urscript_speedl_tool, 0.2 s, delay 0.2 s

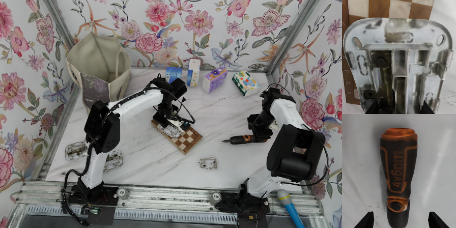R 375 777 410, 0 100 2, 11 1 -99, 62. L -16 757 456, 4 100 3, -58 5 -81, 42. Camera 859, 0 83 55, 100 0 0

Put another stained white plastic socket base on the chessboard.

speedl(in_tool([0.000, 0.000, 0.000, 0.00, 0.00, 0.00]), a=5) # right
rq_move(89) # right
speedl(in_tool([-0.001, 0.010, 0.056, -0.05, -0.01, 0.00]), a=5) # left
rq_move(255) # left
